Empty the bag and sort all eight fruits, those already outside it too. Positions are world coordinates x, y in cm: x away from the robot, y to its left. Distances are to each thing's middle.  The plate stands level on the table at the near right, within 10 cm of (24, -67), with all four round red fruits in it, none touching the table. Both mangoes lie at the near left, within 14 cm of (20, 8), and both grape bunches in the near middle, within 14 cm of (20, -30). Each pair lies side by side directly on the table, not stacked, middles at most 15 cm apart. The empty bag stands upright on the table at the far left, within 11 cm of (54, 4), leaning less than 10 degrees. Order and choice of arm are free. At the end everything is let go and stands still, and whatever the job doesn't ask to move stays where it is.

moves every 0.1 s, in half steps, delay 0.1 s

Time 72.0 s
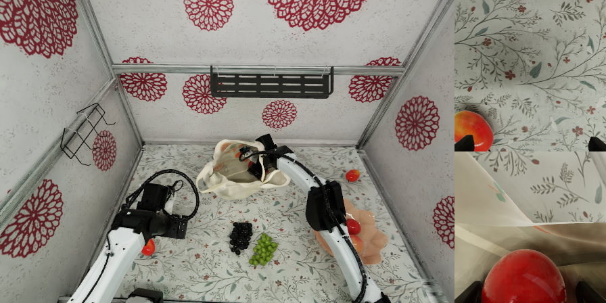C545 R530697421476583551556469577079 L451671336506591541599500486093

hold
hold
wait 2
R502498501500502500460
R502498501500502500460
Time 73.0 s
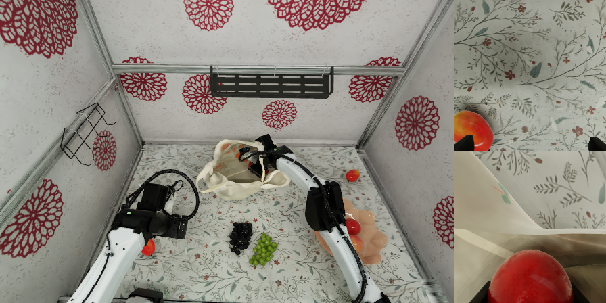C545 R530697420476583551556469577057 L451671336506591541599500486093

hold
hold
hold
hold
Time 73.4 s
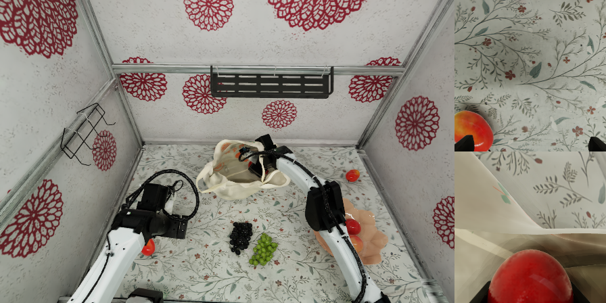C545 R529698421476583551556469577057 L451671336506591541599500486093

hold
R502498497
R504498495
R504496495
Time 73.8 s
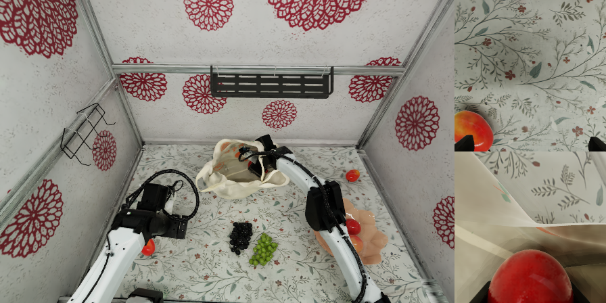C545 R529698421476582552557469576057 L451671336506591541599500486093

R504482495
R502466494
R501430476
R498398463499500502490
